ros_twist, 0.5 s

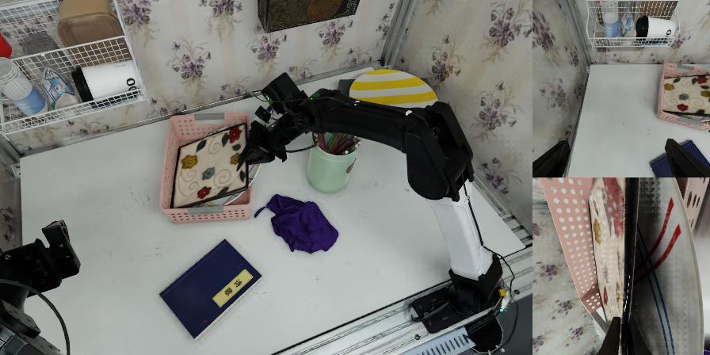R 452 24 100, 16 70 -69, -23 -65 -72, 6. L 257 396 331, 86 0 -51, 0 -100 1, 88. Camera -50 161 779, 53 -20 -83, -36 -93 0

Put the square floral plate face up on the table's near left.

right_twist: {linear: {x: -0.006, y: -0.006, z: 0.024}, angular: {x: 0.07, y: 0.15, z: -0.09}}
right_gripper: {position: 0.000}
left_twist: {linear: {x: 0.000, y: 0.000, z: 0.000}, angular: {x: 0.00, y: 0.00, z: 0.00}}
left_gripper: {position: 0.088}
